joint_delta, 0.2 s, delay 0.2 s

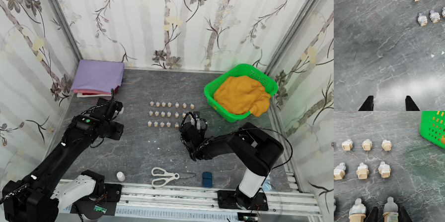R joints 48 102 35 23 41 31, 334 -104 34, 85 -5 -53, -5 -100 1, 26. L joints -16 57 48 -55 0 -4, 227 240 142, 41 -11 -90, -25 -97 0, 33. Camera -155 18 877, 56 1 -83, 5 -100 2

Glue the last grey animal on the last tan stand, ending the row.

R529347631110419544501 L500500500500500500499
